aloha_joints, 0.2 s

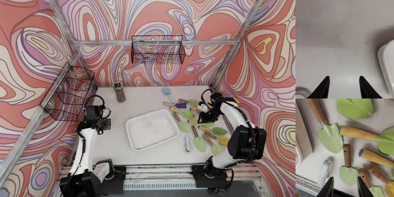R joints -8 90 71 -70 -15 -18, 279 -300 130, 5 25 -97, 18 -95 -24, 40. L joints 11 61 51 -52 4 8, 257 340 163, 48 2 -88, 4 -100 0, 50. Camera -122 64 892, 63 0 -78, -1 -100 -1
[0.200, 1.063, 0.889, -0.900, 0.078, 0.138, 0.54, -0.137, 1.571, 1.245, -1.225, -0.260, -0.311, 0.43]

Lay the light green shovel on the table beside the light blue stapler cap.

[0.200, 1.063, 0.889, -0.900, 0.078, 0.138, 0.54, -0.133, 1.573, 1.251, -1.233, -0.264, -0.318, 0.43]
